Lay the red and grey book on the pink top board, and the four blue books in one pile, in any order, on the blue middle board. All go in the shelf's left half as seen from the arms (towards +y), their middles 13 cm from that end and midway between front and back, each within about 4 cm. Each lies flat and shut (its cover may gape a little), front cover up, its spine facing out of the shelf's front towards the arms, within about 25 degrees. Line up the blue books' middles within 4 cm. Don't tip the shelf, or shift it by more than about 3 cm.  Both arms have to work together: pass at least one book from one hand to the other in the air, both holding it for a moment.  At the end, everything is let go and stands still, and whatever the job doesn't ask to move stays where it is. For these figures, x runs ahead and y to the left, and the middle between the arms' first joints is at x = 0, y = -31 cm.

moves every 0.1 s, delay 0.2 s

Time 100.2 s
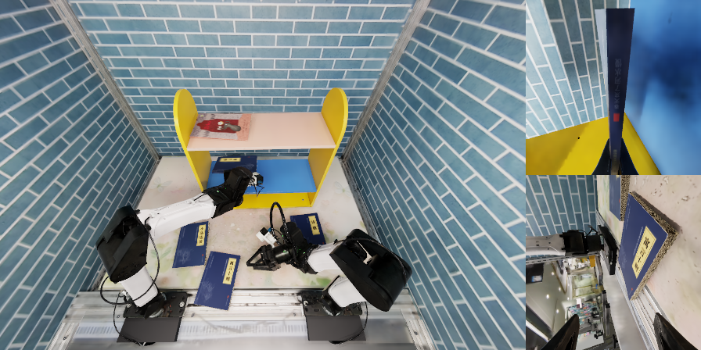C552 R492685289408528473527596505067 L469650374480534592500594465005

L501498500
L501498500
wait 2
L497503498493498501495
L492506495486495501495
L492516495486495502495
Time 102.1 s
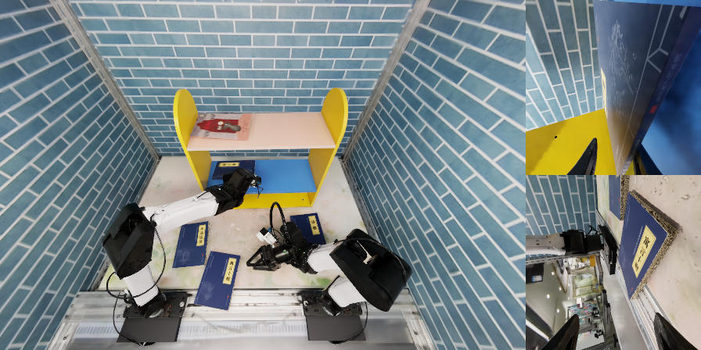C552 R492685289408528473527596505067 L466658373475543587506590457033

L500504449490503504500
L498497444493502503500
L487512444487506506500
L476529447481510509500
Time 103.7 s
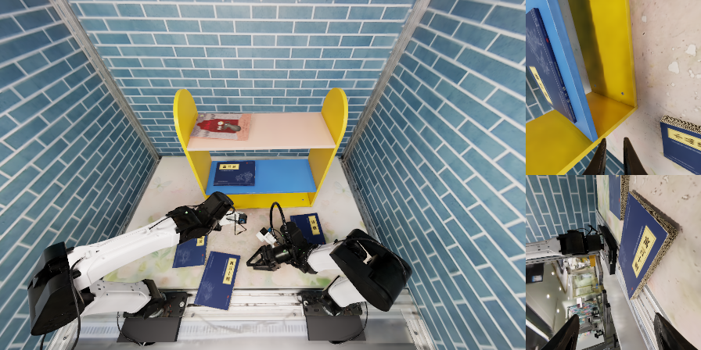C552 R492685289408528473527596505067 L458667336500574567487566426016

L478539455477517509500
L477539451475518509500
L476540447474520508500
L478537452476517508500
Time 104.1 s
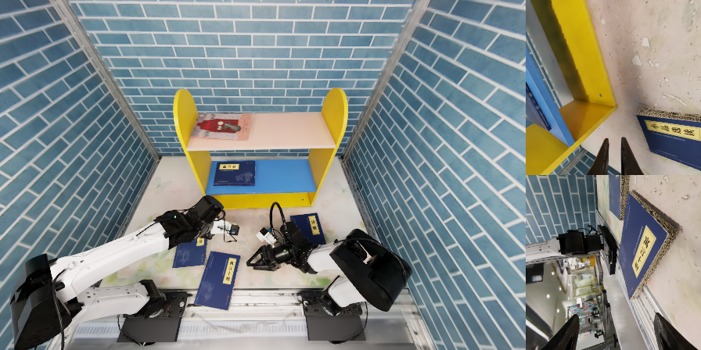C552 R492685289408528473527596505067 L454672328506583556477556420011

L476538447475518508500
L477539444473520507500
L478537448475517507500
L476536445474519507495
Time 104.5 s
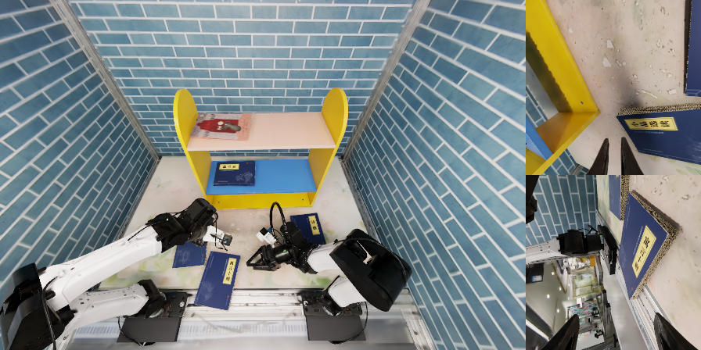C552 R492685289408528473527596505067 L450677321511589544466545417011

L476536441473521506495
L478533446475518506500
L478533444474518506500
L480530445474518505500
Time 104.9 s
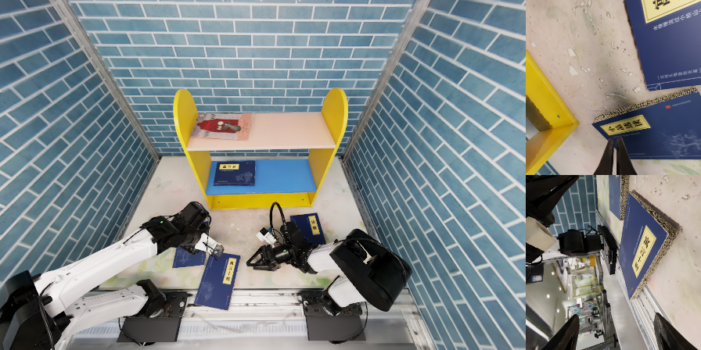C552 R492685289408528473527596505067 L446683313513595530455533417003

L477531444474517505500
L481526449477514505500
L483523451478513504496
L485520454479512503500
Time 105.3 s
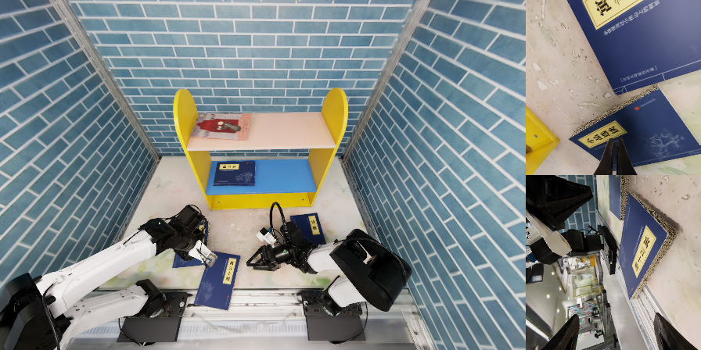C552 R492685289408528473527596505067 L442688306514598517445522420003

L483521453479511504500
L484520454480510504500
L484519455480509504500
L484518456480508504500
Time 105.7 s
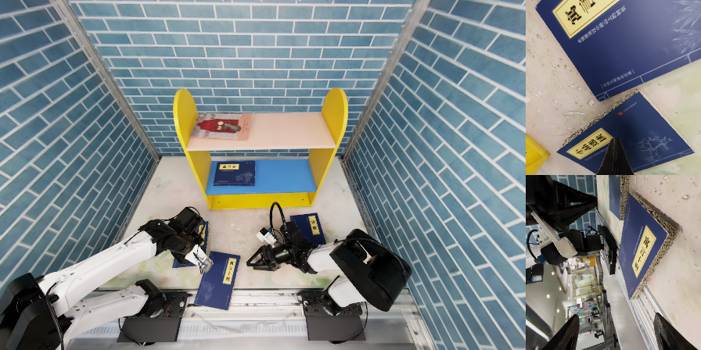C552 R492685289408528473527596505067 L441690302514598510439517423000

L485517457480508503500
L485517456480508503500
L486516457481507503500
L487515459481506504500
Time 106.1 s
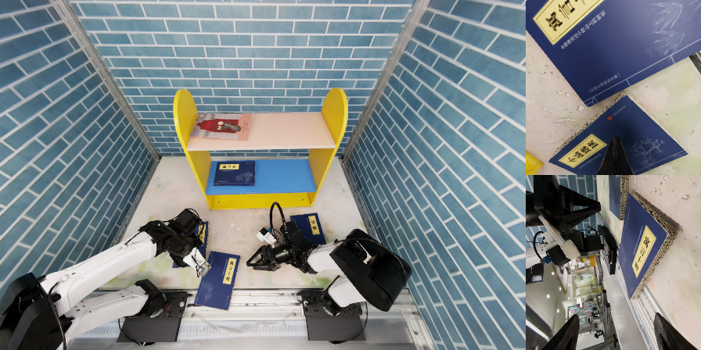C552 R492685289408528473527596505067 L439692300514599506436514425000

L488513462482505504500
L489512463483505503500
L489511463483504503500
L489511464484504503500
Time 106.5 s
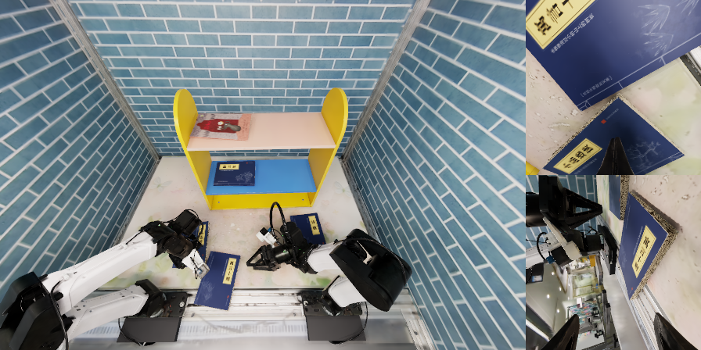C552 R492685289408528473527596505068 L439693298514599503434512426000

L489509468485503503500
L491506475489502503500
L494503484492501502500
L496501490495501502500
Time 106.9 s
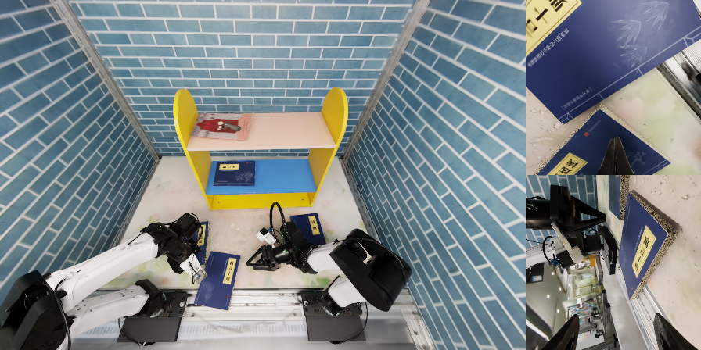C552 R492685289408528473527596505068 L437695293513599494432504427000

L498500495
hold
hold
hold
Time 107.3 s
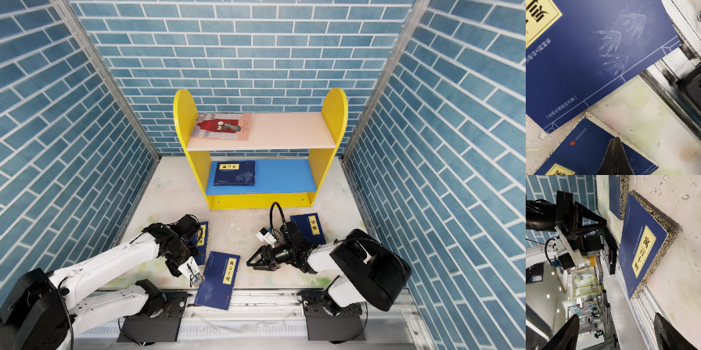C552 R492685289408528473527596505068 L436696289512599488431499428000

L501500502
L501500502
L500500502
L500499503
L500500502
L501500502
L501500502
R492508501 L500506503
R484516502 L499513504502499500500
R477522504 L499518503
R474519507504501503500 L498520501
